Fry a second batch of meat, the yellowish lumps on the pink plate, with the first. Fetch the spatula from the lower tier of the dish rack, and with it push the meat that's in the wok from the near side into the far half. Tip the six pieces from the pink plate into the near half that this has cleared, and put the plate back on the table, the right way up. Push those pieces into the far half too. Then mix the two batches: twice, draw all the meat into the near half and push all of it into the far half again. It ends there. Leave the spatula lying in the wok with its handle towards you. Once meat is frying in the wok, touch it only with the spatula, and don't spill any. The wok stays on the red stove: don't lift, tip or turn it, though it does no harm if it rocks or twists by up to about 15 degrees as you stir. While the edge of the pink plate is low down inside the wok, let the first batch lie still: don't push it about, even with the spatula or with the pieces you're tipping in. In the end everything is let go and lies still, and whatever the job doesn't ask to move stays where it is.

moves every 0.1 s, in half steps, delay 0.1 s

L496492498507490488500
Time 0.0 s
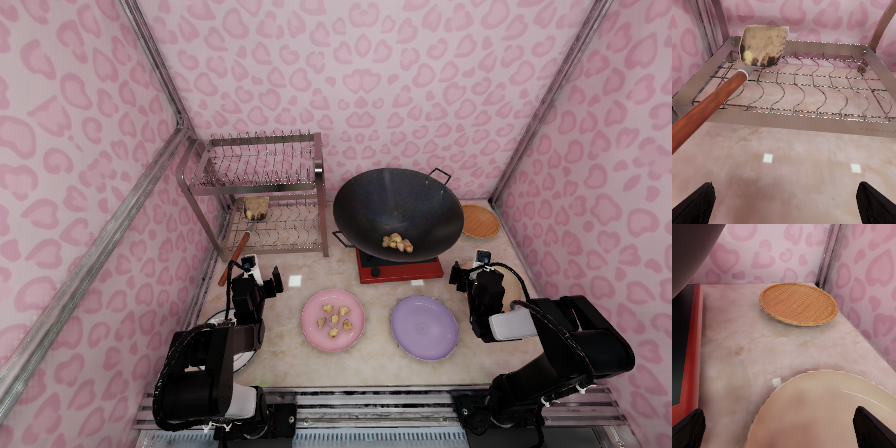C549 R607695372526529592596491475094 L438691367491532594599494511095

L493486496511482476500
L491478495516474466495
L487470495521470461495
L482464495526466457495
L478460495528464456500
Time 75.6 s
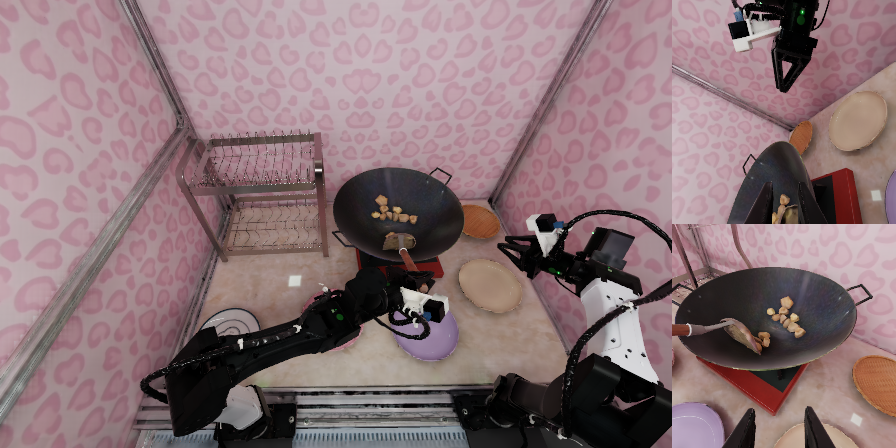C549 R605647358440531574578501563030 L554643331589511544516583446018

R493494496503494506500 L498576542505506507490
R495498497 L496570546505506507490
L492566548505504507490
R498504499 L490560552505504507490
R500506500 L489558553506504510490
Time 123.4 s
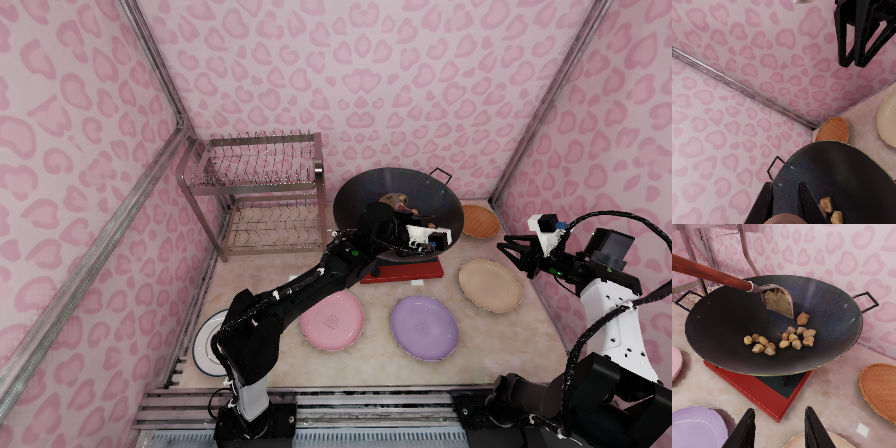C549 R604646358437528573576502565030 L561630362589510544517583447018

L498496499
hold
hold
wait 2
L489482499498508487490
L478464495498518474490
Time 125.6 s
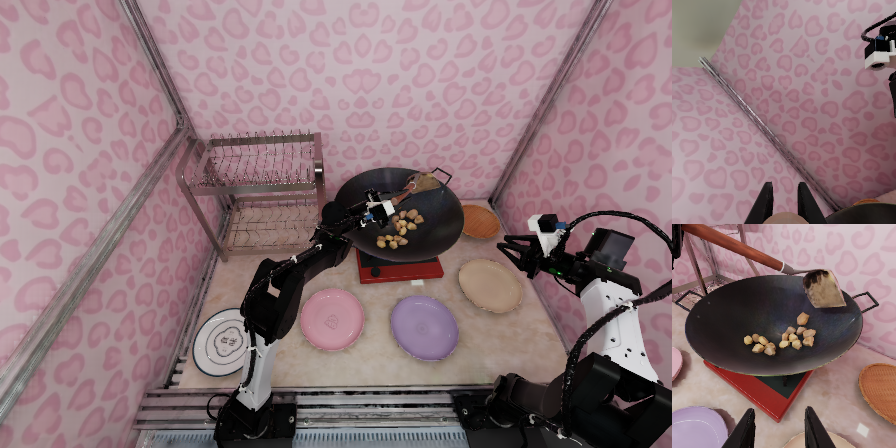C549 R604646358437528573576502565030 L546621378591461515540568438018

L505578566472508505490
L503576565469510506490
L503574561468510508490
L505566553467510510490
L510560549467510510490
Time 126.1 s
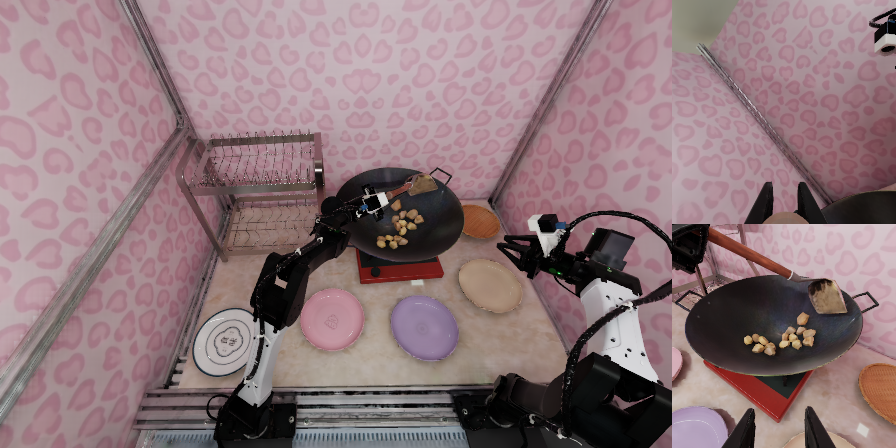C549 R604646358437528573576502565030 L545626387592463514537563432018

L513558543468510508490
L512562541468508508490
L512570532469506511490
L512574525470506513490
L512576511472506514490
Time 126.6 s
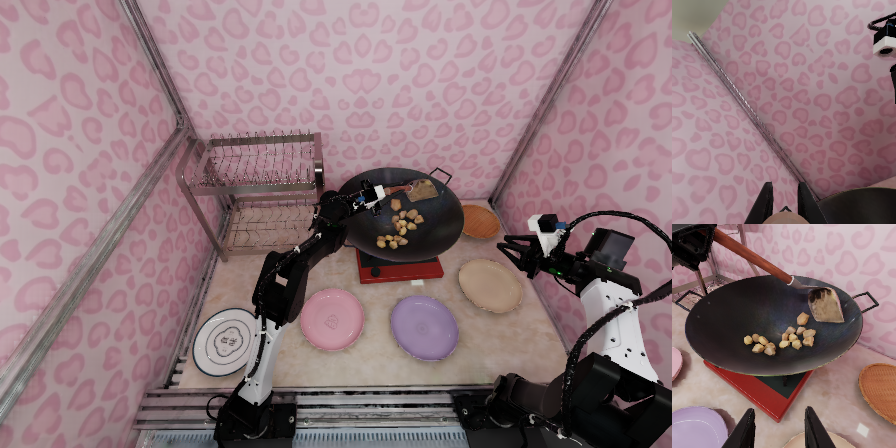C549 R604646358437528573576502565030 L544626389593466512531559426018

L512576499471504516490
L509574487471504516490
L509568475467504519490
L511562463472504519490
L512558452476502519490
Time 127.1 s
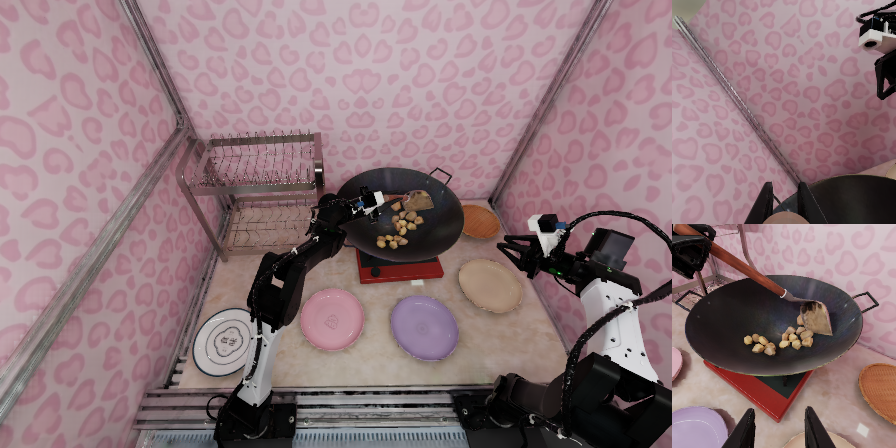C549 R604646358437528573576502565030 L543632386595472512527558423018

L516560436487500516490
L519562424496496512490
L519562426498496508490
L520572429495496509490
L521580432491498509490
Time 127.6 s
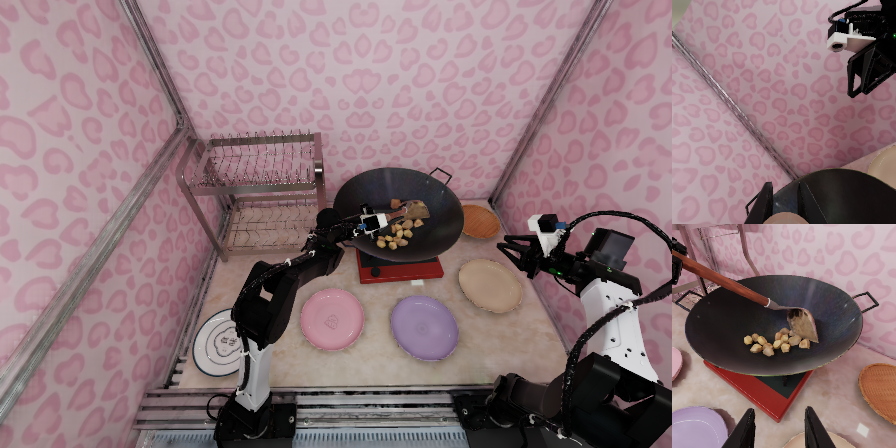C549 R604646358437528573576502565030 L543635372596476514527564428018

L521588427490498510490
L519584444484500509490
L518586442474502515490
L516592436462506520490
L518586450459506521490
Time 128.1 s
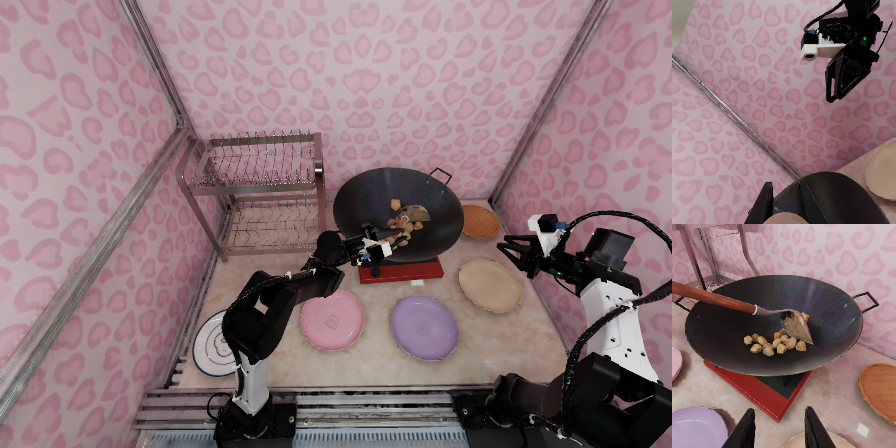C549 R604646358437528573576502565030 L543639359595474514529572437018

L513582450454508523490
L511586451450510525490
L501584444449510527490
L501578444450510525490
L500568466454510523490
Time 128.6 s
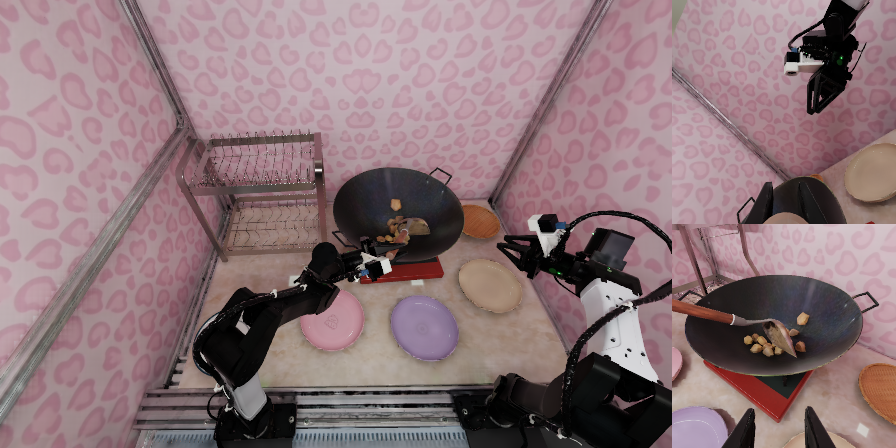C549 R604646358437528573576502565030 L542639348596477514526571434018

L504564484455508521490
L506548522456508522490
L507530549458508523490
L509510571461504522490
L508496586468500521490
